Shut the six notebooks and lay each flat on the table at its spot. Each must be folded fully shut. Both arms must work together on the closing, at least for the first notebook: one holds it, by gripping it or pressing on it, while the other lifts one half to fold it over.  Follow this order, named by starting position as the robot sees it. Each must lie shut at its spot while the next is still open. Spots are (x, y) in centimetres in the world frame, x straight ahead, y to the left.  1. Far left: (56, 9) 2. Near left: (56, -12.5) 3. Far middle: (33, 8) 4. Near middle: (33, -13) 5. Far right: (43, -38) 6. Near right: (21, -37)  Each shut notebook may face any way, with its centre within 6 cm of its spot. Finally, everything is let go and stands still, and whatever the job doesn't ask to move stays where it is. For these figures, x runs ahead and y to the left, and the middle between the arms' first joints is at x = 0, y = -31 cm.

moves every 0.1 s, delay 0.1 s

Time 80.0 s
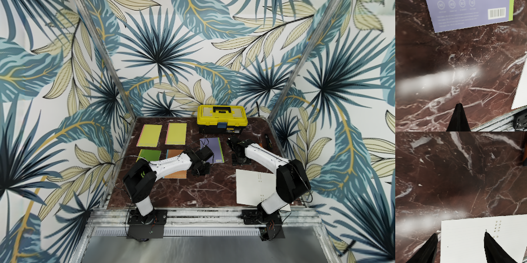C551 R576703353523596514597477492063 L519705339534594510594467490000

R556518463484497520506 L589509504503499491500
R555519463484496520508 L588511502503499491500
R555520462484495520506 L588513501502499492500
R552521463485494520507 L584516501502499492500
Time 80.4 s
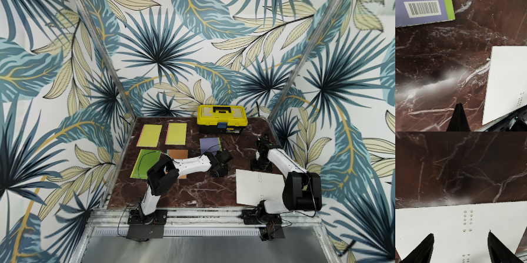C551 R601707341509600499598491485073 L547709339542590510591460488000

R549524463485493520505 L580517500502500493500
R533526471487491518505 L559519500501500495500
R521523482491491516500 L542520500501499497500
R506517495497491512500 L520519499
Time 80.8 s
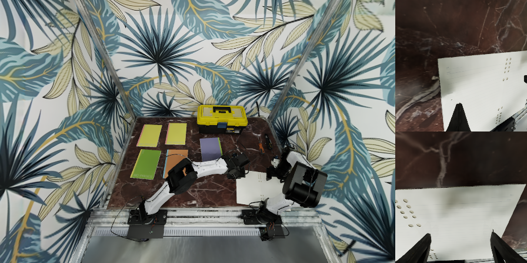C551 R617715329496598483599501484079 L568714338548587509588453487000

R499513502500493509500 L510516499501499501500
R495510504502496507500 L506511499
R493508504501497506500 L506508499
R492508503501499506500 L506508499
